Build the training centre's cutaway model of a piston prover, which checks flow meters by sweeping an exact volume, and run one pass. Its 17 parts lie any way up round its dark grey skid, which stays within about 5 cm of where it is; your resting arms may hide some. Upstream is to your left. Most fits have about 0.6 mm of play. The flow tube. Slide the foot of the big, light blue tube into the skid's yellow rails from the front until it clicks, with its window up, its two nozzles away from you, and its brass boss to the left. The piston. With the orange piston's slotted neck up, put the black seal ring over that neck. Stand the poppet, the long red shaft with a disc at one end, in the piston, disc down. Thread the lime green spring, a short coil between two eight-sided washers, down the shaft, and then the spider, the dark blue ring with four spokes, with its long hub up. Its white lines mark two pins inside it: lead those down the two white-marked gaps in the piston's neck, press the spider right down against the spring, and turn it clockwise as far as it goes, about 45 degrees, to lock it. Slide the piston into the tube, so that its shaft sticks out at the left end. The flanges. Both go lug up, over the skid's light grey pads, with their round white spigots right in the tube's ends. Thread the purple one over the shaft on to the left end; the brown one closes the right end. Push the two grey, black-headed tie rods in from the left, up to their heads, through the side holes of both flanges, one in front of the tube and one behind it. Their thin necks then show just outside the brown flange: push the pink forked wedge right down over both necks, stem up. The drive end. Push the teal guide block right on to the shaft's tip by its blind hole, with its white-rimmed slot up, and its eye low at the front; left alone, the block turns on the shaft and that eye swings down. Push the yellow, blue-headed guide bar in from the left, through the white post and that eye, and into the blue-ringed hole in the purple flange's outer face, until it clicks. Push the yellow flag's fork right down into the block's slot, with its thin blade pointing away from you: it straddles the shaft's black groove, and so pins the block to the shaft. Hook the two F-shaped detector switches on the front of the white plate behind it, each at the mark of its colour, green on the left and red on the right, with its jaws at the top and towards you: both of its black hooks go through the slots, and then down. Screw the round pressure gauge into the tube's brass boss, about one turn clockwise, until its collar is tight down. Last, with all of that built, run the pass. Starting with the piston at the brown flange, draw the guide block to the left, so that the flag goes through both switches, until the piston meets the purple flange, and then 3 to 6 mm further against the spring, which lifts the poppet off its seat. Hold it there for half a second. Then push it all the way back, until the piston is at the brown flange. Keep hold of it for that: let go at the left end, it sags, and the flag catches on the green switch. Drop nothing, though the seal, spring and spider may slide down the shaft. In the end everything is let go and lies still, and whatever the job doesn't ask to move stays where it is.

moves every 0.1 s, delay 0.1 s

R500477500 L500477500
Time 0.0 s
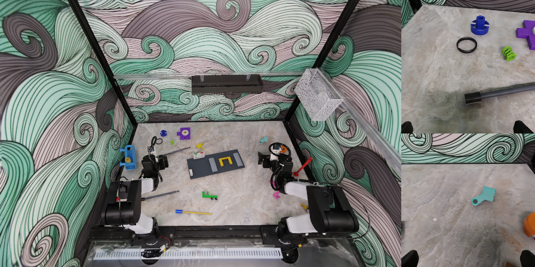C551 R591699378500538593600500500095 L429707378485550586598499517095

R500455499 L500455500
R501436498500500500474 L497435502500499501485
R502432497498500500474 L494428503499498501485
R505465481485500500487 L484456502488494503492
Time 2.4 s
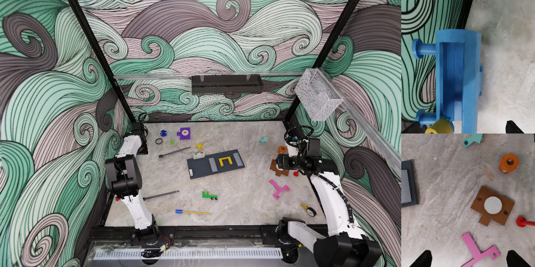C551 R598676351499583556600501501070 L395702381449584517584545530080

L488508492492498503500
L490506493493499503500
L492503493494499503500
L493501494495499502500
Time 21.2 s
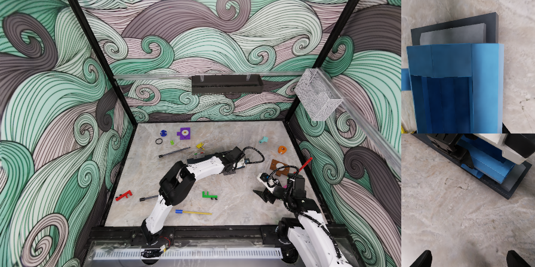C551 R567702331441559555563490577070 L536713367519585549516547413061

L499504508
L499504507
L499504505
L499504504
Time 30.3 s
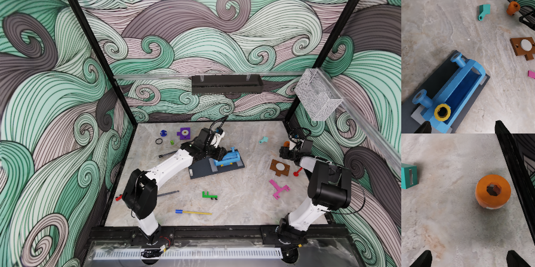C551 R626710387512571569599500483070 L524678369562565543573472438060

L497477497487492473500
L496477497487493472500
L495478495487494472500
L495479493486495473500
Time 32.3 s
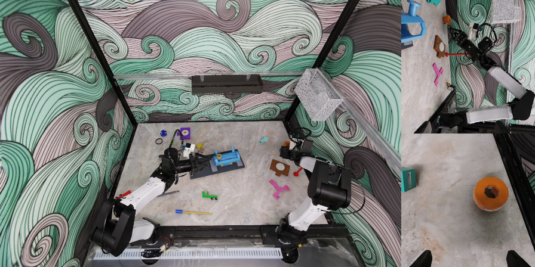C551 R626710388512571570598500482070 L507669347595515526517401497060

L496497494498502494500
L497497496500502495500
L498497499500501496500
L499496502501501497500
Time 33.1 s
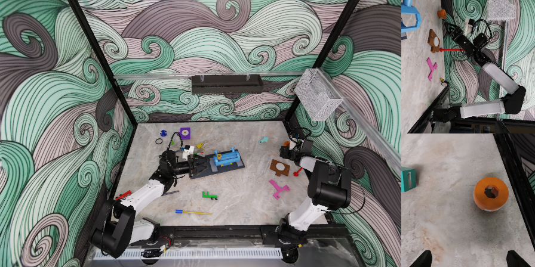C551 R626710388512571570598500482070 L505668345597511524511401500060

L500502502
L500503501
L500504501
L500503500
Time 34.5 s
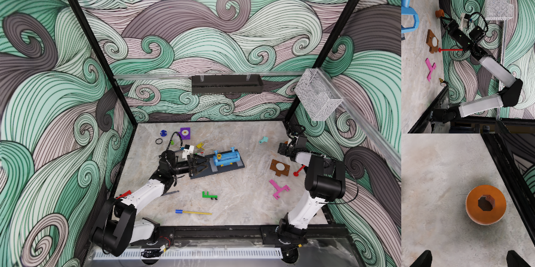C551 R629713395523572565594500466070 L505668345597510523510401499060

R521501520503523500500
R518505515502517500500
R512505506501511500500
R510506504500508500500
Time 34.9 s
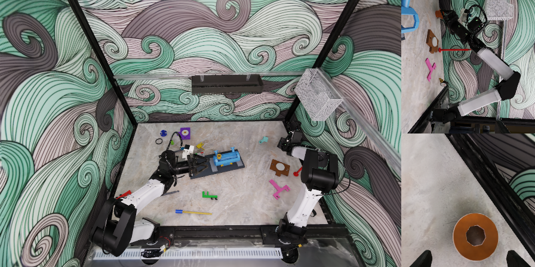C551 R634715402536570561586501449070 L505668345597510523510401499060

R509505504501505500500
R510504506501504499500
R508503504501503499500
R507502506502503499500
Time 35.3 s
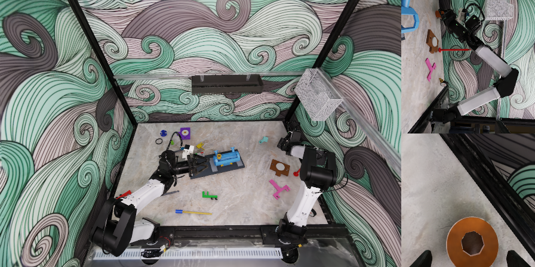C551 R635718403538571559584500446070 L505668345597510523510401499060

R508500507503502499500
R508500509503502499500
R509500509503502499500
R508498508503502499500
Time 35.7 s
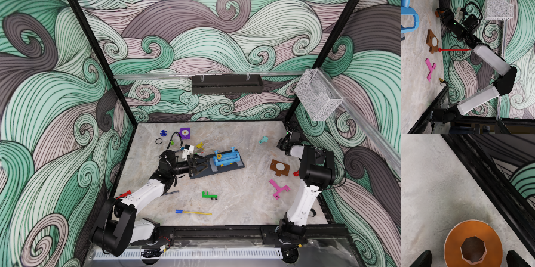C551 R636720404538572559584500446070 L505668345597510523510401499060

R507497506503502499500
R506495504503502499500
R506495504503502499500
R506495504503502499500
R506495504503502499500
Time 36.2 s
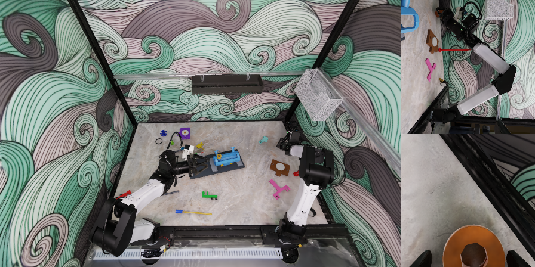C551 R636721405538571559584500446070 L505668345597510523510401499060

R505496503502502499500
R504498502
R502499501
hold
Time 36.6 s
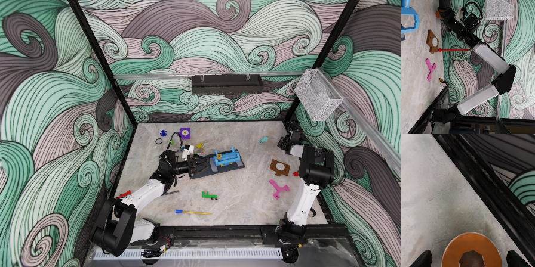C551 R638719406539570560583501445070 L505668345597510523510401499060

hold
hold
R500500499500500500494
R500500499500500500494
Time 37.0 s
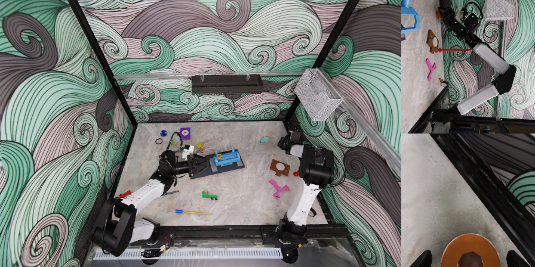C551 R638719406540570560583500444069 L505668345597510523510401500060

R500500499500500500488
R499500499500500500488
R500500499500500500488
R500500499500500500488
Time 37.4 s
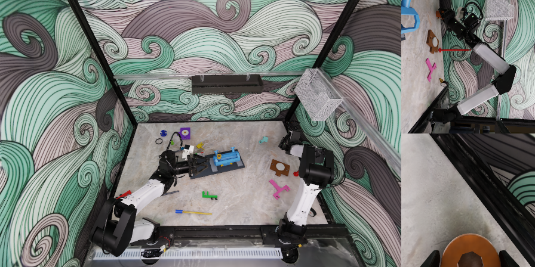C551 R638719406540570560583500444053 L505668345597510523510401500060

R499500499500500500488
R499501499500499500488
R499501499500499500494
R499501499500499500494
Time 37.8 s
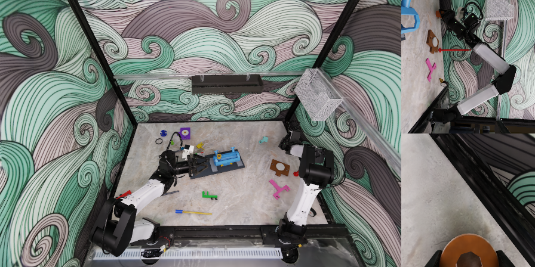C551 R638719406540570560583500444049 L505668345597510523510401500060

R499501499500499500494
R499501499499500500504
hold
hold
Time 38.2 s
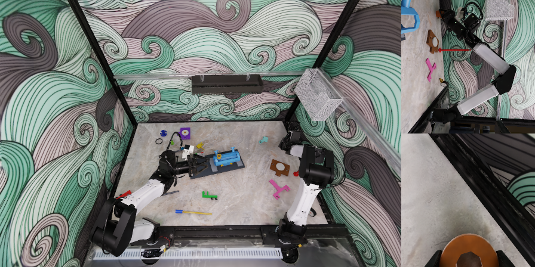C551 R638719406540569560583501444049 L505668345597510523510401500060

R499486499 L507497504501492499500
R499471499 L514494507502485497500
R499470499 L513492507502486496500
R484469502501498505500 L510484512504483495500
R470471505504497510500 L508479517505479493500
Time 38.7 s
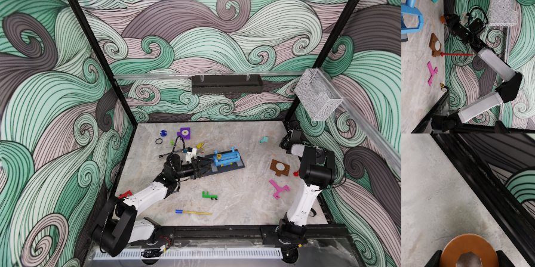C551 R638717405539571558583500444049 L510671345595511531511401502060

R462475505504496513500 L508479517505479493500
R454476506504495516500 L510479515505478493500
R449477506504495519500 L508478519505475492500
R455478505504497518500 L506480519505477493500
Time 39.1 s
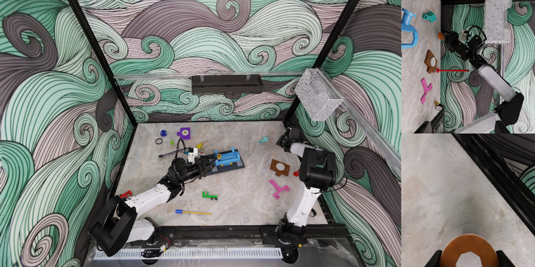C551 R627714405528575560584511447049 L515668348587508549508400501060

R454475505503497519500 L506480520504476492500
R453472505503498519500 L506477522504474491500
R459471505503498517500 L506474521505477491500
R456469503503498518500 L507470520506476490500
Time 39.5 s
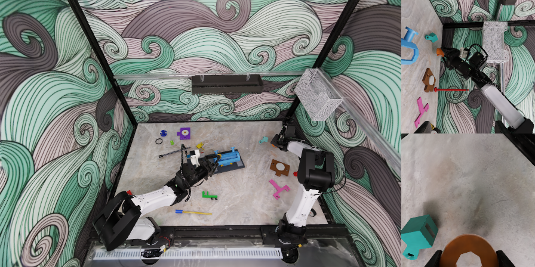C551 R616712405516579560582523448049 L519669350578507563508400502060

R455469502501498519500 L506469521506475489500
R458470501501498518500 L505471519506477490500
R456468500500498519500 L505472517505478490500
R454466497499498519500 L503472517505477490500
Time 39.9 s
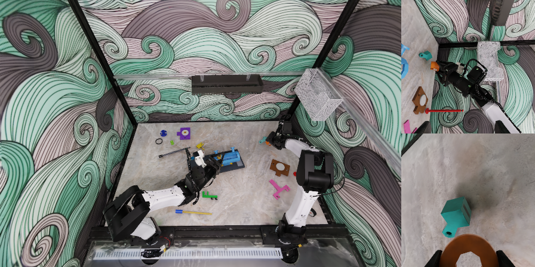C551 R604707406501581559577537448049 L523666354563502578504400499060

R453465497499498520500 L504473517505477490500
R450463495498498521500 L502477512504483491500
R450462492497498521500 L496481509503489493500
R451462491496498521500 L494483506503493494500
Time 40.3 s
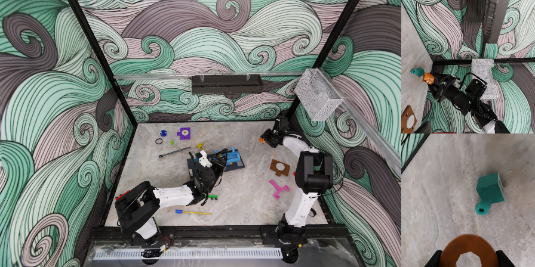C551 R593702405489581557571547448049 L526663356551498586501400497060

R451461488495498521500 L496483504503496495500
R452460486495498521500 L499484503503498495500
R452460484494499521500 L500484502503499495500
R453459481493499520500 L501486502502500496500
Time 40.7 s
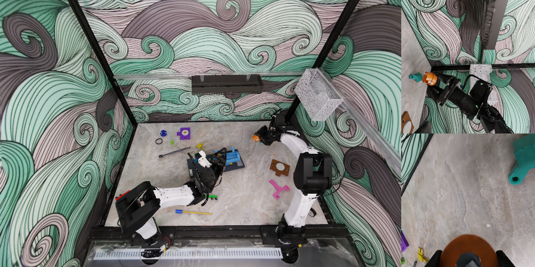C551 R580695403474581553563556446049 L525662357547496588499400496060

R453458479492498520500 L501490501502500497500
R453458477492498520500 L500496501
R466466481494498516500
R467466479493498515500
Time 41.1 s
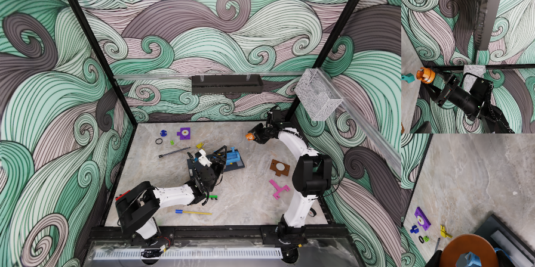C551 R567686399459579546552562441049 L525659357547493588495400494060

R465465477492498516500
R460460474492498517500 L500502500
R465465477494498514500 L500502500
R467464474493498514500 L500502501
